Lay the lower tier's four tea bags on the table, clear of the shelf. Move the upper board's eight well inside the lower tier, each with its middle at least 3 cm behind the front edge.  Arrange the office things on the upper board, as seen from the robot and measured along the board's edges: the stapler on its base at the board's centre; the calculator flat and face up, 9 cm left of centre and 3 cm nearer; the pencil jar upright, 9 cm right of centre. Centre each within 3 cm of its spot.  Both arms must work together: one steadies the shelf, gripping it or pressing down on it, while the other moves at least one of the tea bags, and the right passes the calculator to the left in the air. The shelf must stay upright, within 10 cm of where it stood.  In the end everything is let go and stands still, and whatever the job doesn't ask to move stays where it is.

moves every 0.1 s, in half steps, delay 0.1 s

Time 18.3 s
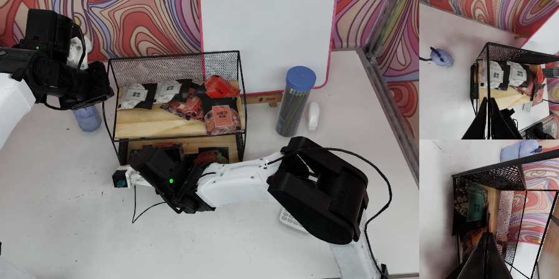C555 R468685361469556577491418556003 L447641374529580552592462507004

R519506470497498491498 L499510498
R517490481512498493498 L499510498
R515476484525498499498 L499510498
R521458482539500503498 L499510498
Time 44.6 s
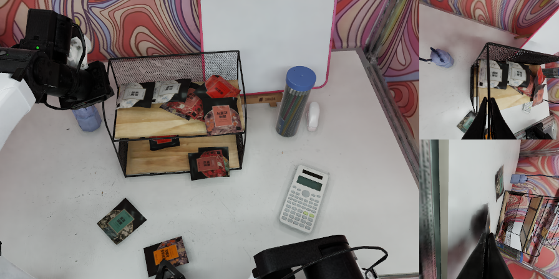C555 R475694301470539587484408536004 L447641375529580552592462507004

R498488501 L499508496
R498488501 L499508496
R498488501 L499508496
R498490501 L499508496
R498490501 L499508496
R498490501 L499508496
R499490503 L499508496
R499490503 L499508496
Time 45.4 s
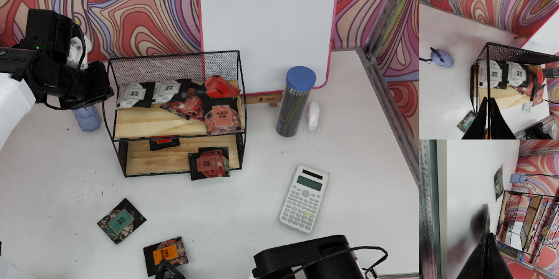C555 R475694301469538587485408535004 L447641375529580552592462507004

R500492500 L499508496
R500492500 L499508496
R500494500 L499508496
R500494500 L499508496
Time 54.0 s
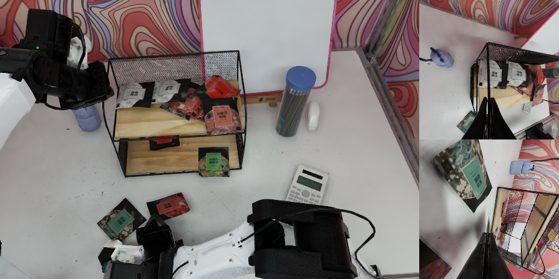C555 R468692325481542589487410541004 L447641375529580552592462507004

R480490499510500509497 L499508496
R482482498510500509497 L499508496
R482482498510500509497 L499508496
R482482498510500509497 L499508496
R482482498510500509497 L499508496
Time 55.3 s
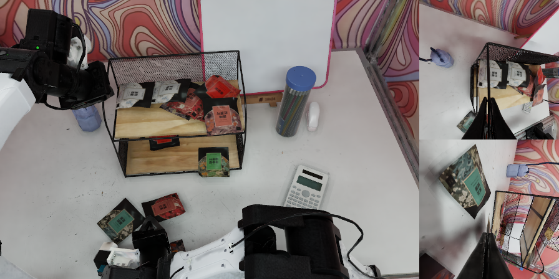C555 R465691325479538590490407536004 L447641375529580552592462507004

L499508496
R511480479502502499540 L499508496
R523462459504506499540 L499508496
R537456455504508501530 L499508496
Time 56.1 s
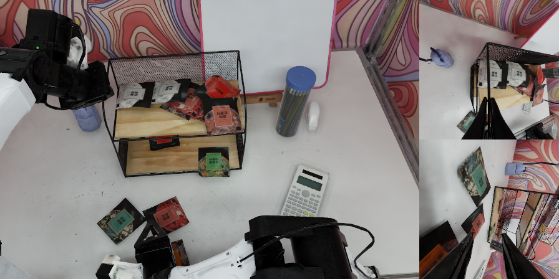C555 R470686319482536591490407535045 L447641375529580552592462507004

R584470614503520509500 L499508496
R603496612505518507500 L499508496
R609514601505514507500 L499508496
R596526582503510508500 L499508496
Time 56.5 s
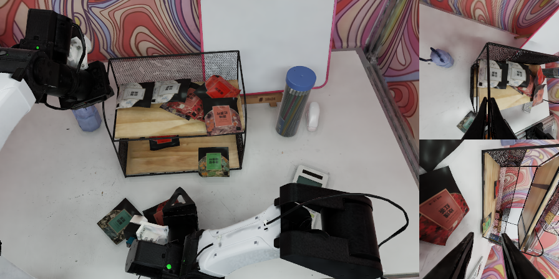C555 R488686338495534594494406533045 L447641375529580552592462507004

R581530570503506508500 L499508496
R545522554502502510500 L499508496
R525516544502502510500 L499508496
R501506525502498510500 L499508496
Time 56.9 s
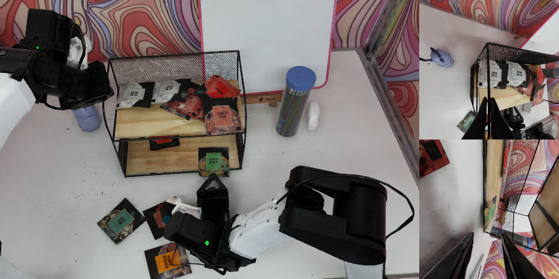C555 R501691348502532595495405532045 L447641375529580552592462507004

R495510510498496507500 L499508496
R498512501497494503500 L499508496
R501514497496496501500 L499508496
R503516497496496499500 L499508496
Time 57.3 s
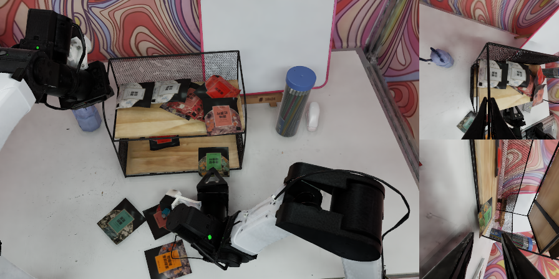C555 R500690351501530595499405530045 L447641375529580552592462507004

R505516496496496499500 L499508496
R506514498 L499508496
R504508499 L499508496
L499508496
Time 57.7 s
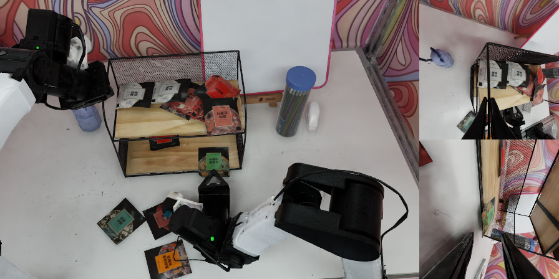C555 R501692350500532595498405532045 L447641375529580552592462507004

L499508496
L499508496
L499508496
L499508496
R497502510500498500500 L499508496
R492502518 L499508496
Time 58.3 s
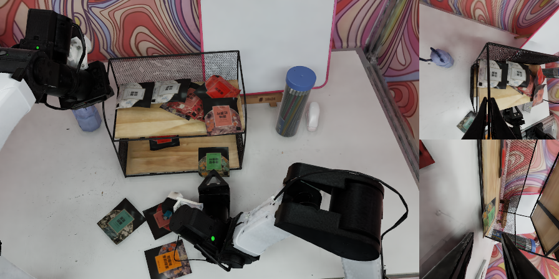C555 R501692350499532595498405532045 L447641375529580552592462507004

R491504522 L499508496
R491502522 L499508496
R487496522 L499508496
R486492524 L499508496
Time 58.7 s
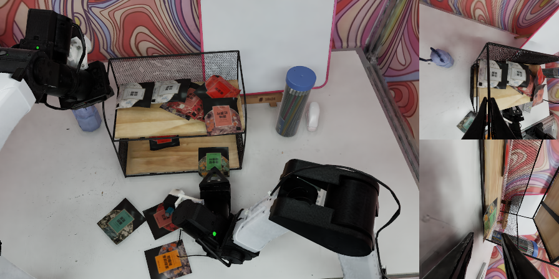C555 R502694353500533595497405532045 L447641375529580552592462507004

R486490524 L499508496
R484490525501496504500 L499508496
R484488525501496504500 L499508496
R482488526502496506500 L499508496
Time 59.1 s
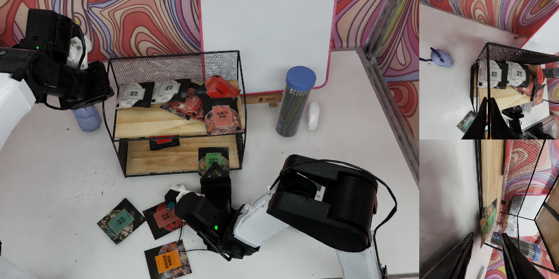C555 R502694357500533594497406533045 L447641375529580552592462507004

R486488524502500506500 L499508496
R490490521 L499508496
R490490514 L499508496
R491492510 L499508496
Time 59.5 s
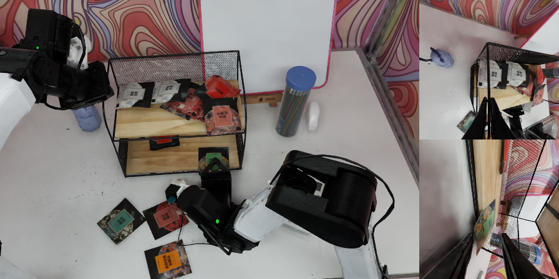C555 R502694360500533594497406533045 L447641375529580552592462507004

R489492506 L499508496
R489492504 L499508496
R489494504 L499508496
R489494504 L499508496
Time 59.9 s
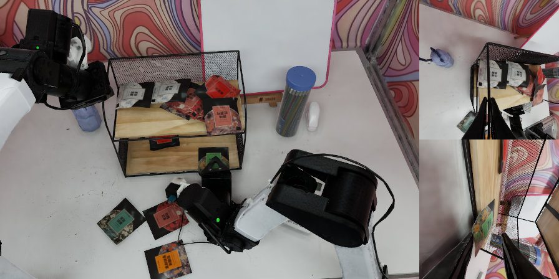C555 R502694360499533594497406533045 L447641375529580552592462507004

R491494503 L499508496
R492494503 L499508496
R494496502 L499508496
L499508496
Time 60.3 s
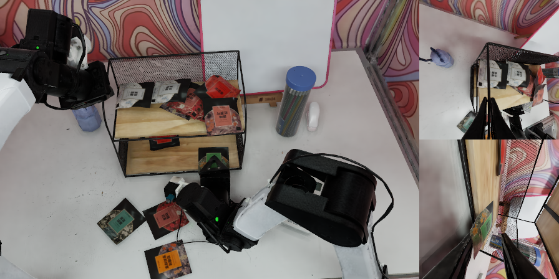C555 R501693361499532595499405532045 L447641375529580552592462507004

L499508496
L499508496
L499508496
L499508496
R502500499499502498460 L499508496
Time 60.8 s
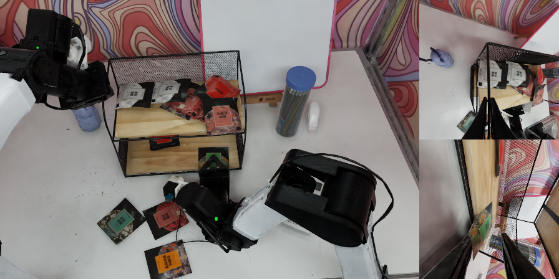C555 R501693361499532595499405532045 L447641375529580552592462507004

R502500499499502498460 L499508496
R502500499499502498475 L499508496
R503506497499500496494 L499508496
R504510494 L499508496
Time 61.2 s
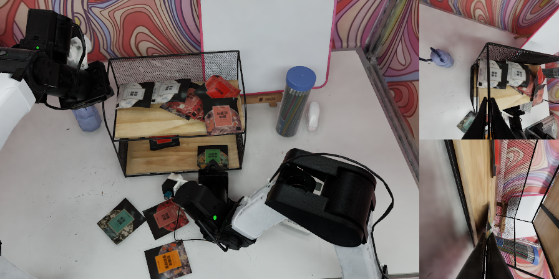C555 R500692361499531595500405531004 L447641375529580552592462507004

R504510494 L499508496
R505510496 L499508496
R508504497499500496497 L499508496
R508496497502500495497 L499508496
R511480496506502493497 L499508496
R514464493510504492497 L499508496
R521462477509506495497 L499508496
R526462461509510497497 L499508496
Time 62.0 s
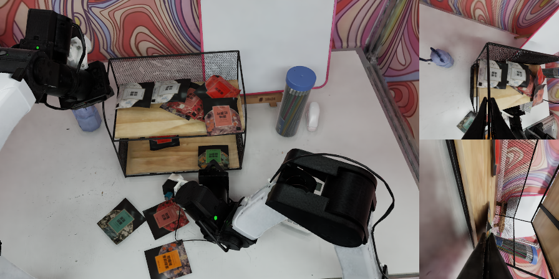C555 R502691361501530595497405530004 L447641375529580552592462507004

R523464423509508501497 L499508496
R520464397508508504497 L499508496
R510470377499496509497 L499508496
R504476371491486510497 L499508496
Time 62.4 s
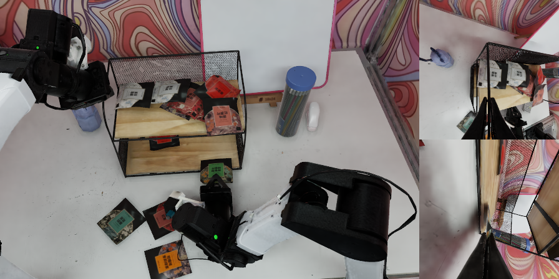C555 R501689345498531595493405531003 L447641375529580552592462507004

R503482392487468511497 L499508496
R501486415486452509497 L499508496
R509506456490468508497 L499508496
R502516487497486510497 L499508496
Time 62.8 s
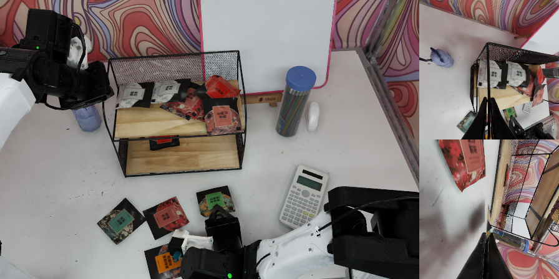C555 R504690330482539590487408537004 L447641375529580552592462507004

R487506500502496512497 L499508496
R488500502504500511497 L499508496
R490490502503500509497 L499508496
R492488501503500508497 L499508496
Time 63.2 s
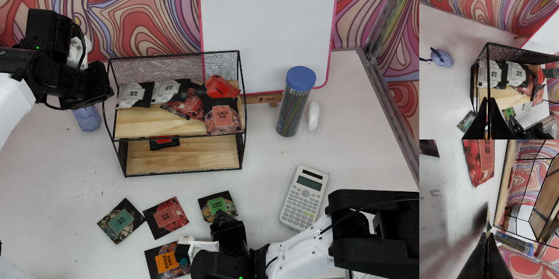C555 R504693329478540589487408538004 L447641375529580552592462507004

R492488503503500508497 L499508496
R492488503503500508497 L499508496
R494488502505500507497 L499508496
R496490501 L499508496
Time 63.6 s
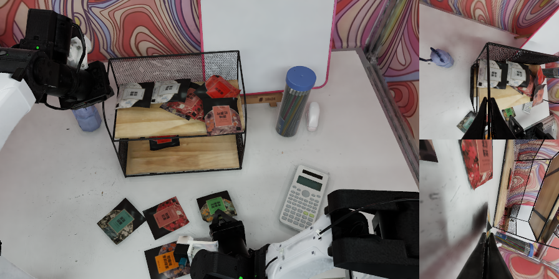C555 R503692329477539589488408537004 L447641375529580552592462507004

R498494501 L499508496
R501494502 L499508496
R501496502 L499508496
R503498501 L499508496
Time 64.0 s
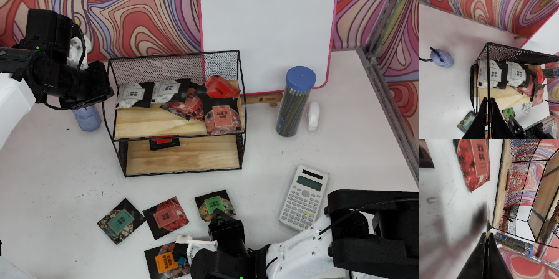C555 R503692329476538589490408537004 L447641375529580552592462507004

R503498501 L499508496
L499508496
L499508496
L499508496
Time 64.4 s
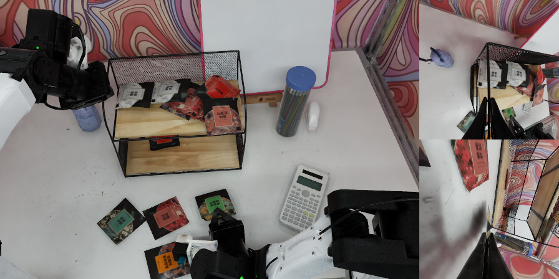C555 R503691329477537590490407536004 L447641375529580552592462507004

L499508496
L499508496
R512486487499504498539 L499508496
R522472473501506497539 L499508496
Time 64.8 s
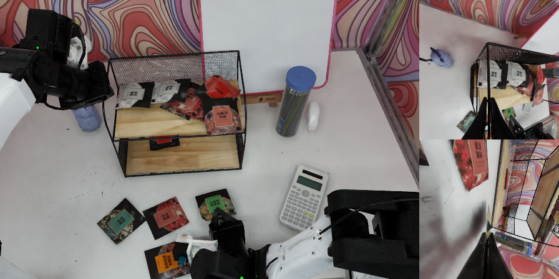C555 R503692329477537590489407536015 L447641375529580552592462507004

R521462452502504499527 L499508496
R513454442502502506500 L499508496
R485450454498492505500 L499508496
R466448470494482502500 L499508496
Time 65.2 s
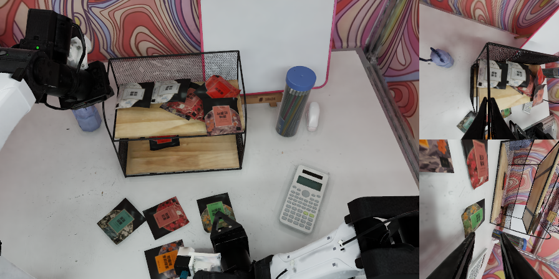C555 R503687319474537589487407534041 L447641375529580552592462507004

R450424508497474503500 L499508496
R434406530499468504500 L499508496
R425386557504462505500 L499508496
R417376571506456504500 L499508496
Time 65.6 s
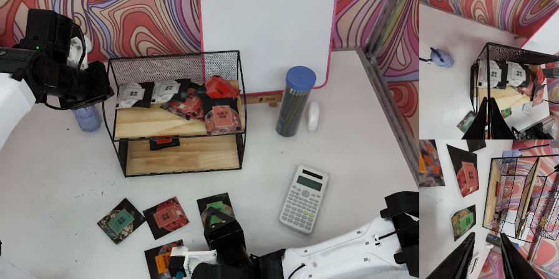C555 R499676324466537586485407533041 L447641375529580552592462507004

R412378575504450499500 L499508496
R412384573502448495500 L499508496
R411386566503448497500 L499508496
R416390563502448499500 L499508496
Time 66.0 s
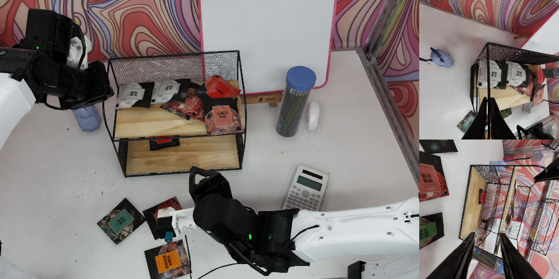C555 R489659339453536581479407529041 L447641375529580552592462507004

R419402564504456505500 L499508496
R418418568505462509500 L499508496
R423458569505472507500 L499508496
R426480572503478508500 L499508496
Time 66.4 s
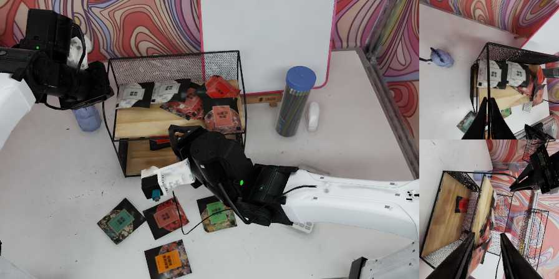C555 R479647352443533575478406525041 L447641375529580552592462507004

R431490572503484508500 L499508496
R434486575502486510500 L499508496
R436480575503488514500 L499508496
R439480573504490516500 L499508496
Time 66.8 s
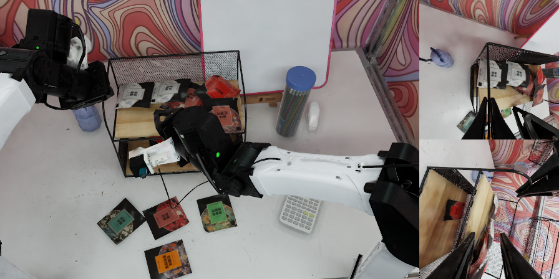C555 R472651363442536573475407526041 L447641375529580552592462507004

R452492556502494512500 L499508496
R463504539501496508500 L499508496
R475496520503496508500 L499508496
R483492511500494506500 L499508496
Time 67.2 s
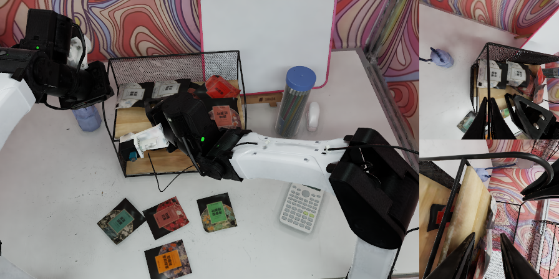C555 R466653372441533574478406525041 L447641375529580552592462507004

R489492506499494504500 L499508496
R489492506499494504500 L499508496
R489492506499494504500 L499508496
R489492506499494504500 L499508496
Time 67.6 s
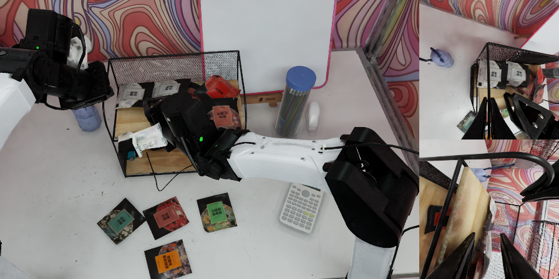C555 R466653373441533574478406525041 L447641375529580552592462507004

R491492505 L499508496
R494492502 L499508496
R496492499 L499508496
R497492499 L499508496
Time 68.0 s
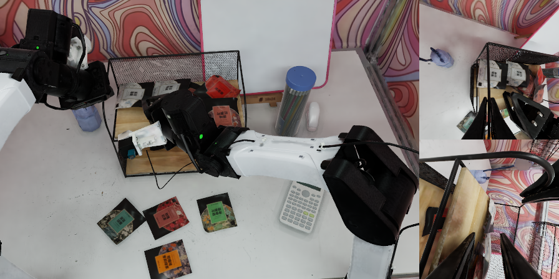C555 R465653373439533572479406525041 L447641375529580552592462507004

R498494501 L499508496
R500494500 L499508496
R500494500 L499508496
R500496500 L499508496
R500496500 L499508496
R500496500 L499508496
R500496500 L499508496
L499508496
L499508496
L499508496
L499508496
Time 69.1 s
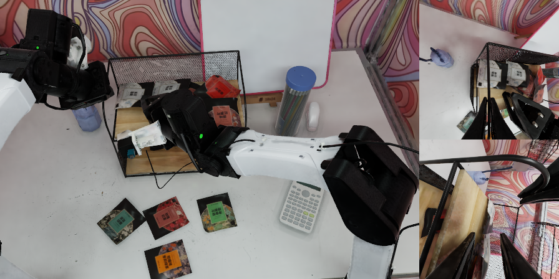C555 R464653373439532572479405525041 L447641375529580552592462507004

R494502507499500498500 L499508496
R488506513499498496500 L499508496
R483510519 L499508496
R486520520496498495500 L499508496
R490526521495500493500 L499508496
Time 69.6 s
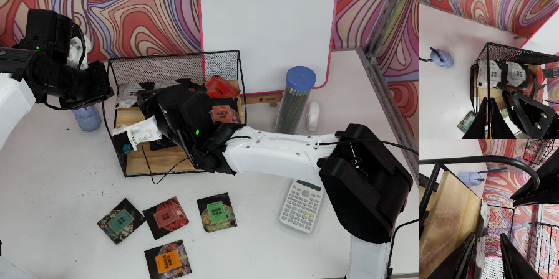C555 R462651375438530572481405523041 L447641375529580552592462507004

R490526519493500492500 L499508496
R488522519495500493500 L499508496
R487520517495500493500 L499508496
R490518519496500495500 L499508496
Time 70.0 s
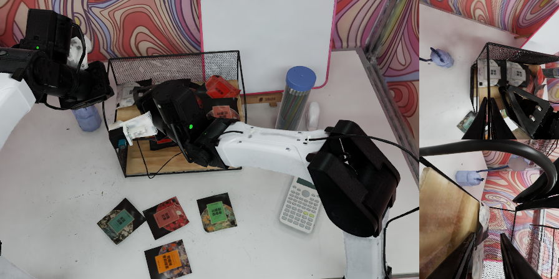C555 R459651378438531572480405524041 L447641375529580552592462507004

R490512521497502497500 L499508496
R496510518 L500508494
R502508516 L501508491
R505508515 L500508489
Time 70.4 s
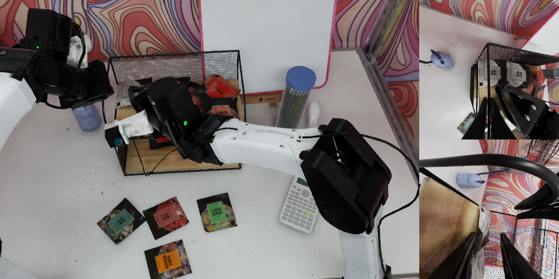C555 R457652379437532571479405525041 L447641376529580553592462506004

R505508515 L500508489
R507508514 L500508489
R507508514 L500508489
R507506514 L500508489
R507506512 L500508489
R507506512 L500508489
R507504512 L500508489
R507504512 L500508489
R518504502500506500500 L500508489
R530504495499510498500 L500508489
R534502490500508500500 L500508489
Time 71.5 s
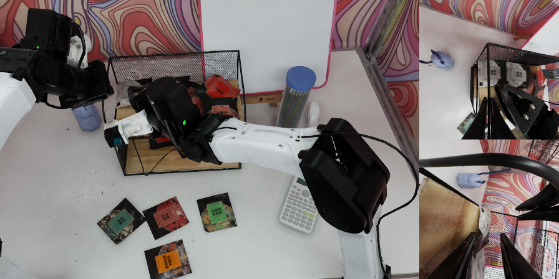C555 R457652379437533571479406525041 L447641376529580553592462506004

R539500486500506500500 L500508489
R543500489 L500508489
R541506489497502497500 L500508489
R525510493496502495500 L500508489
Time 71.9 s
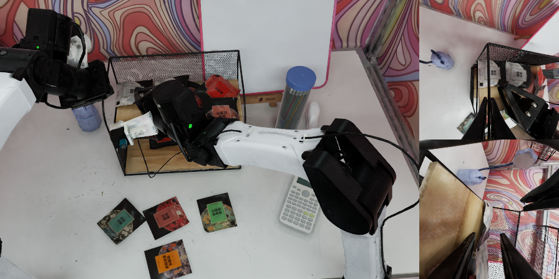C555 R461653380439532573480405525041 L447641376529580553592462506004

R512514493493502494500 L500508489
R505512496493502494500 L500508489
R500512500493500494500 L500508489
R495512504493500494500 L500508489
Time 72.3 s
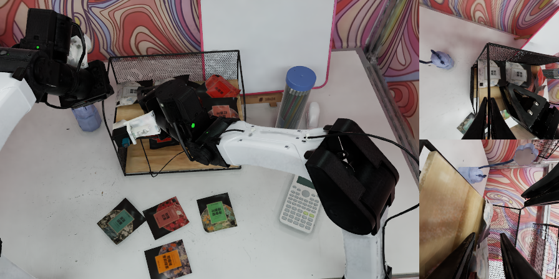C555 R461653380440533573479405525041 L447641376529580553592462506004

R492514507496502495500 L500508489
R493514509496502495500 L500508489
R496512512496504495500 L500508489
R497508514499504496500 L500508489
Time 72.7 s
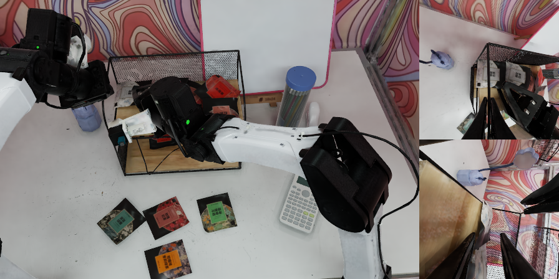C555 R458653381438533571479406526041 L447641376529580553592462506003

R499506515499506498500 L500508489
R507506512499506498500 L500508489
R510506511499508498500 L500508489
R514506510499508496500 L500508489
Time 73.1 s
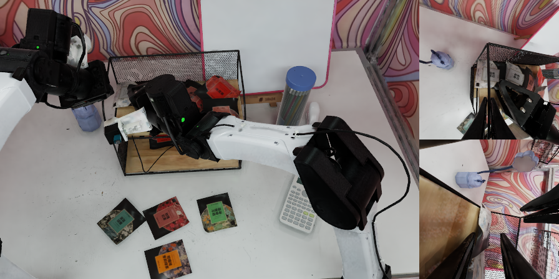C555 R456653381437533571479406526041 L447641376529580553592462506003

R514506510499508496500 L500508489
R513506506499506496500 L500508489
R513506506499506496500 L500508489
R513508506499506496500 L500508489
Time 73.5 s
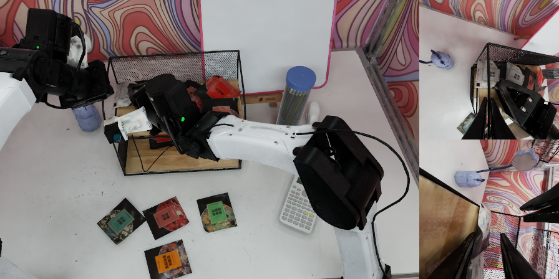C555 R456653382438533571479406526041 L447641376529580553592462506003

R512506504499506498500 L501506491
R510506505 L501506491
R505504502 L501506491
R499500498 L501506491
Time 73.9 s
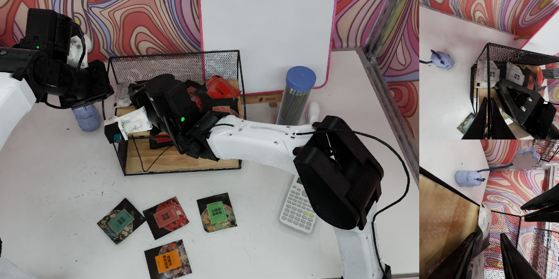C555 R456653382438533571479406526041 L447641376529580553592462506003

L501506491
L501506491
L501506491
L501506491
